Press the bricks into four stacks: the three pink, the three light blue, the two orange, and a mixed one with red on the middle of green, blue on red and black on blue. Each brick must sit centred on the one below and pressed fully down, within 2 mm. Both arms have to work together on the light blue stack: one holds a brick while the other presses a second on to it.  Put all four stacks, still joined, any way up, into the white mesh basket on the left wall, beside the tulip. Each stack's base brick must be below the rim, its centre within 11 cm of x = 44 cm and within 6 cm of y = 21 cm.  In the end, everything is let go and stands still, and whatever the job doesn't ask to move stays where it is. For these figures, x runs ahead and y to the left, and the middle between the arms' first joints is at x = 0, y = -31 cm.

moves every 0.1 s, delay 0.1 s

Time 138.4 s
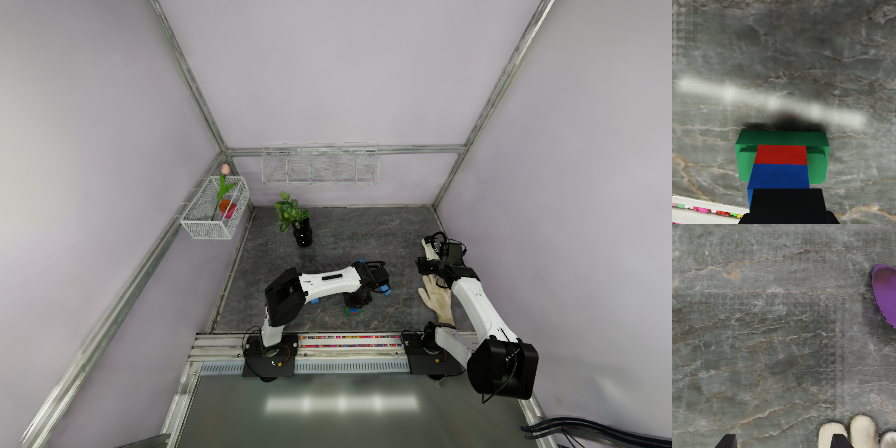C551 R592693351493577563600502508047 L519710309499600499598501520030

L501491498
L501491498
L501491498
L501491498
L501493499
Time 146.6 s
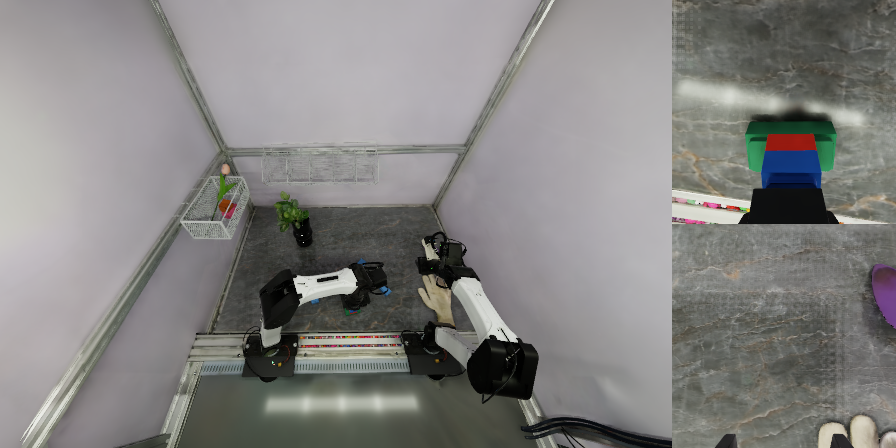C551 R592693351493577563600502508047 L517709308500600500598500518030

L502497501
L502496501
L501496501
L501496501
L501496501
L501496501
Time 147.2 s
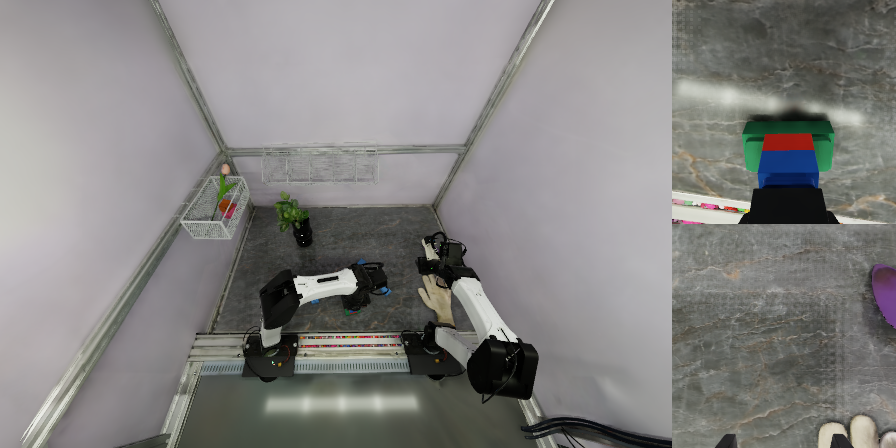C551 R592693351493577563600502508047 L518709308501600500598499518030

L501496501
L501496501
L501496501
L501496501
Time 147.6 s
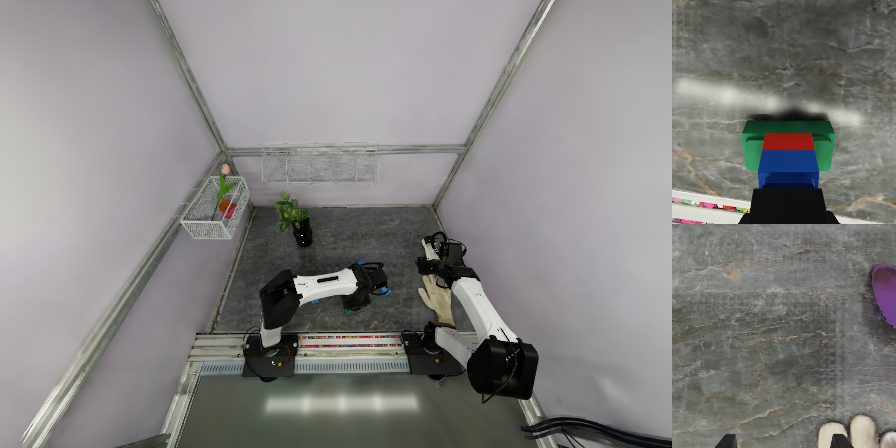C551 R592693351493577563600502508047 L518709308501600500598499519030

L501496501
L501497501
L501497501
L500498501
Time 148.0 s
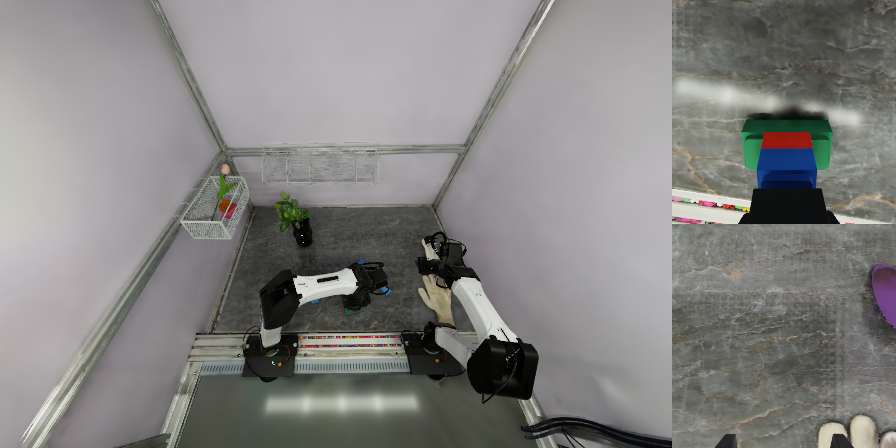C551 R592693351493577563600502508047 L518709308501600500598499519030

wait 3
L500501500
L500503499
L500505499
L500506499
L500508500
L499509500
L499509499
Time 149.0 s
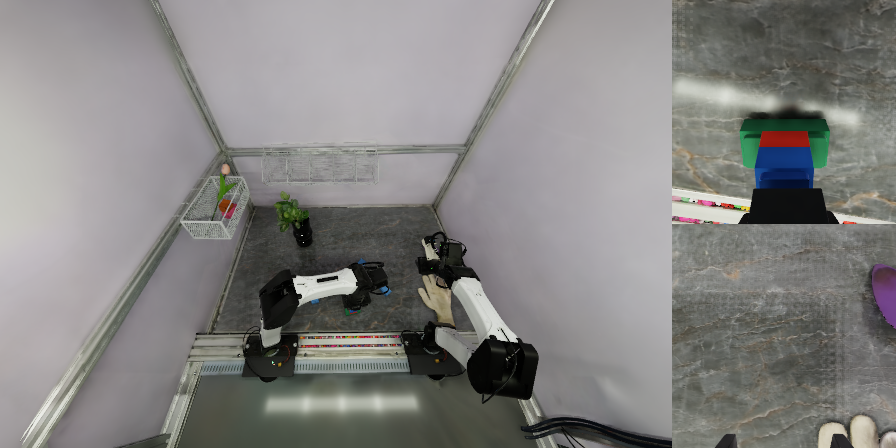C551 R592693351493577563600502508047 L518708308502600501598498520030

L498509499
L498508499
L497508499
L497508499
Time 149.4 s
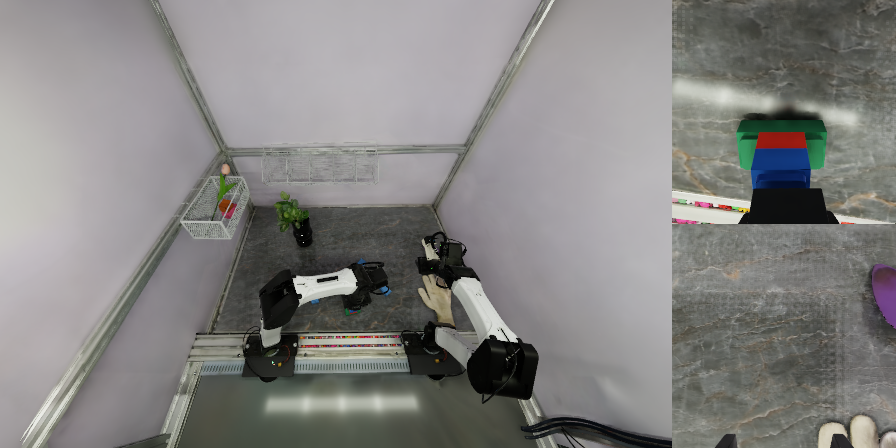C551 R592693351493577563600502508047 L519708309502600501598498520030

L498507499
L499504500
L500502500
L500502500
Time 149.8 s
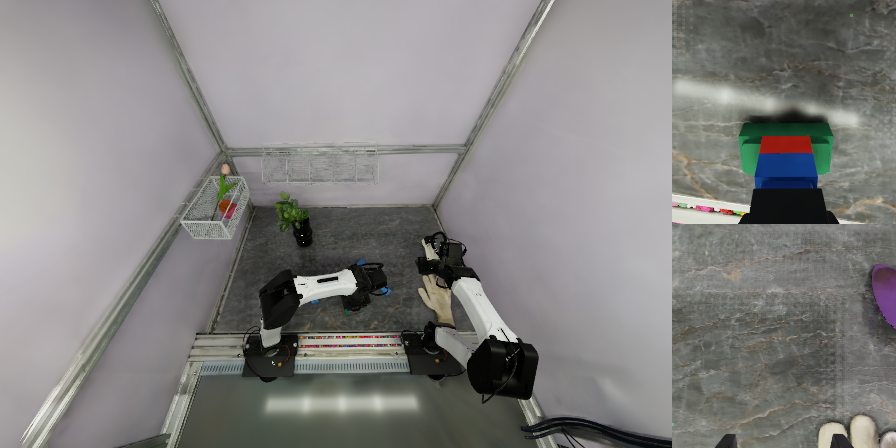C551 R592693351493577563600502508047 L518710308502600501598498520030

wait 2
L499500500
L498498500
L497496503
L496494505
L497493504
L497493504
L499494502
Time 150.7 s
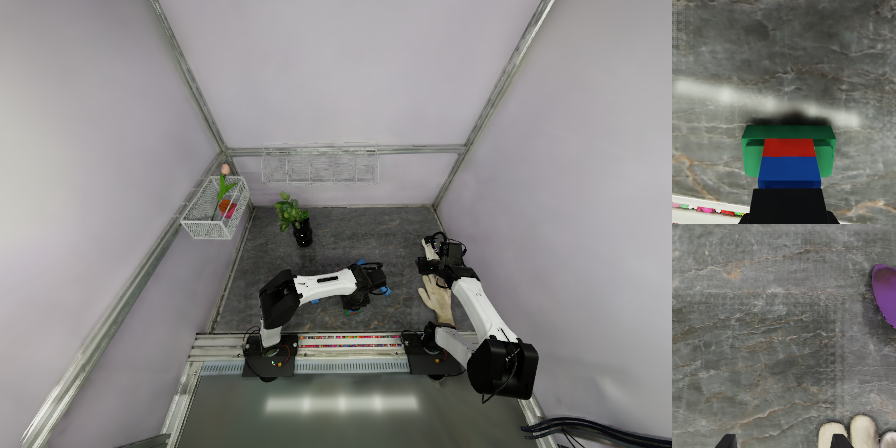C551 R592693351493577563600502508047 L517710309501600500598499520030

L501495500
L502496499
L502497498
L502498498
L502498499
L502499498
L502500498
L502500498
L502501498
L501502498
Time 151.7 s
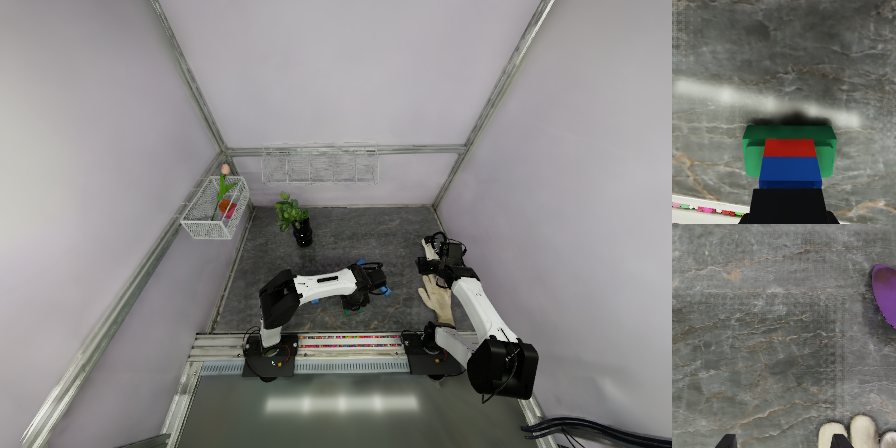C551 R592693351493577563600502508047 L518710309501600500598499520030

L501502498
L501502498
L501501498
L501501499
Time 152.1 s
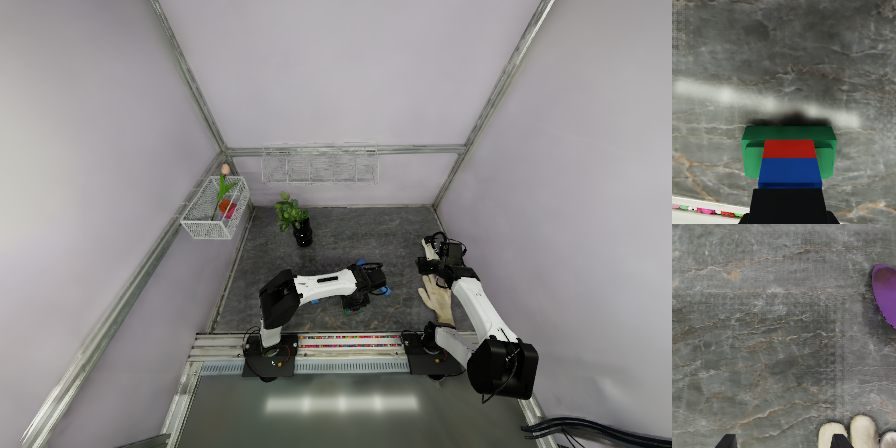C551 R592693351493577563600502508047 L518710309501600500598499520030

L501501498
L501501499
hold
hold
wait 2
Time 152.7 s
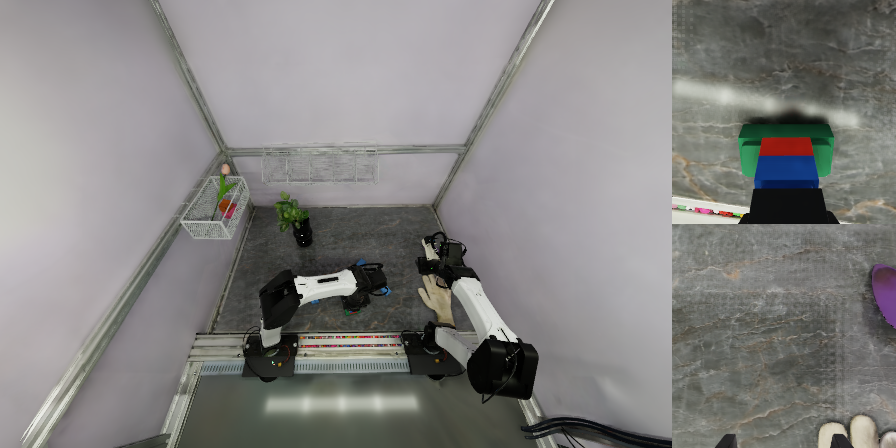C551 R592693351493577563600502508047 L518711308502600501598498520030

L499502500
L498503499499500502490
L497506499
L496509499499500503490
L496509498499500503490
L495511498498500504490
L494514498498500504490
L494514498498500504490
L493516497498500505490
L492518497498500505490
L493517497498500505490
L493514497498500505490
L493513497498500505490
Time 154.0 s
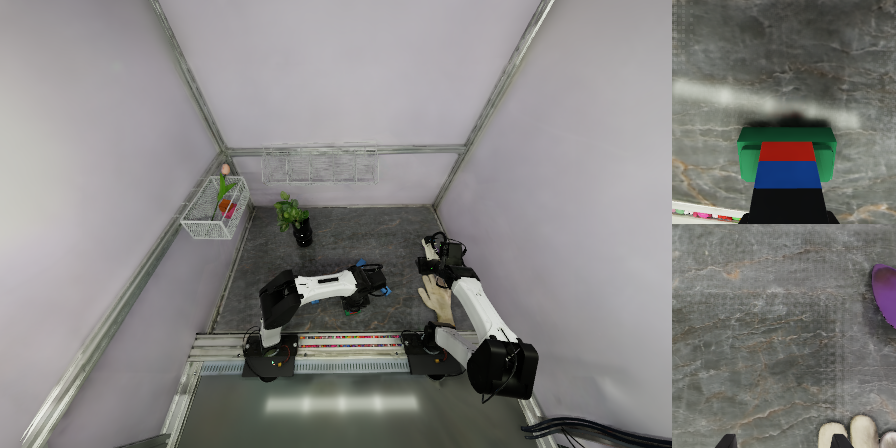C551 R592693351493577563600502508047 L518712308502600501598498520030

L493513497498500505490
L493513497498500505490
L493513497498500505490
L493513497498500505490
L493513497498500505490
L493513497498500505490
L493513497498500505490
L493513497498500505490
L493513497498500505490
L493513497498500505490
L496505499499500503490
L500497500500500501490
L499485501
L497474501
L486457506503500501490
L477444512506500500490
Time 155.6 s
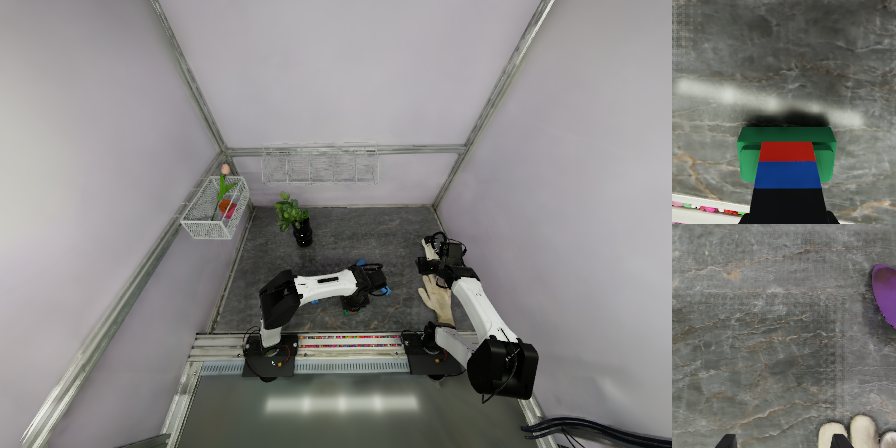C551 R592693351493577563600502508047 L517710308500600500598500519030

L461437518511500501490
L451432524516500501490
L444435528519501503490
L442439529521502505490
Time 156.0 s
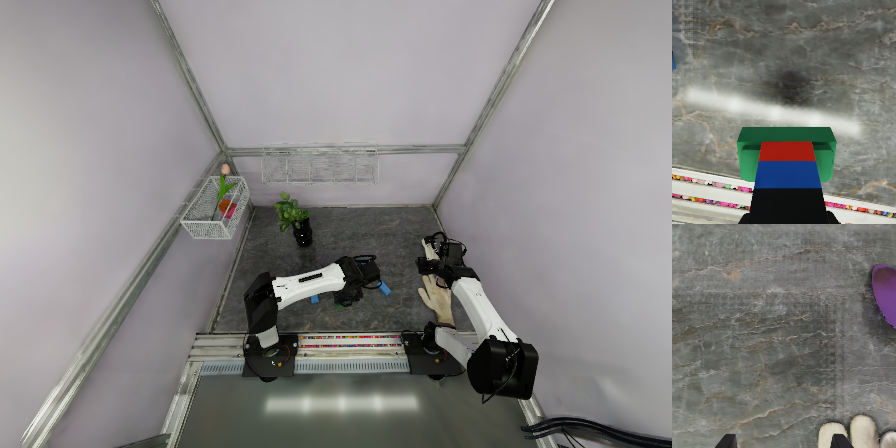C551 R592693351493577563600502508047 L508695311500600508598498521030

L440443529521502506490
L440443529521503506490
L440442529521503506490
L440441529522503506490
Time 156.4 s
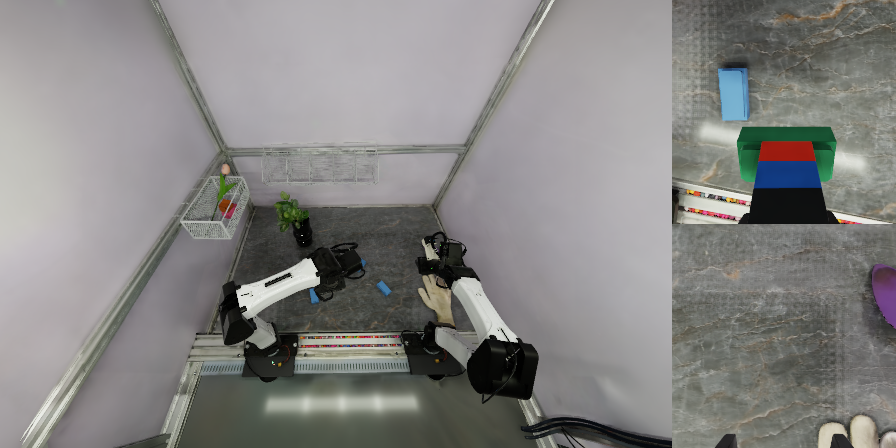C551 R592693351493577563600502508047 L492680319497597525598498521030

L441440528522503506490
L440440528522503506490
L440439527522503506490
L440439527523504506490
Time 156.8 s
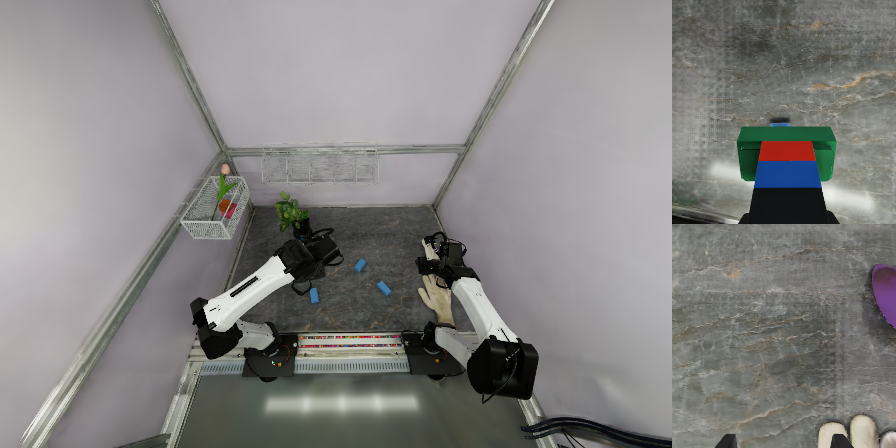C551 R592693351493577563600502508047 L475666327494591541598498521030

L441439525523504507490
L443439526523505507490
L446438527523505507490
L448437528524505507490
